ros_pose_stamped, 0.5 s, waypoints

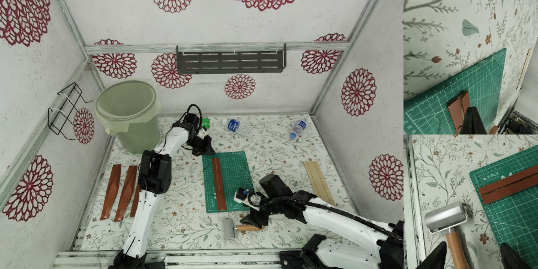R 166 -101 73, 13 62 -78, 93 -35 -12, 66. L 469 -12 48, -8 -69 -71, -8 -71 70, 0. Camera -104 68 878, 64 -3 -77, -7 -100 -2
right_pose: {position: {x: 0.1661, y: -0.1010, z: 0.0731}, orientation: {x: -0.787, y: -0.517, z: -0.238, w: 0.236}}
right_gripper: {position: 0.0656}
left_pose: {position: {x: 0.4693, y: -0.0116, z: 0.0485}, orientation: {x: 0.925, y: -0.052, z: -0.021, w: 0.377}}
left_gripper: {position: 0.0000}

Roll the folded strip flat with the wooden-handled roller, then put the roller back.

right_pose: {position: {x: 0.1277, y: -0.1011, z: 0.0481}, orientation: {x: -0.634, y: -0.638, z: -0.311, w: 0.306}}
right_gripper: {position: 0.0662}
left_pose: {position: {x: 0.4727, y: -0.0121, z: 0.0416}, orientation: {x: 0.927, y: -0.044, z: -0.012, w: 0.373}}
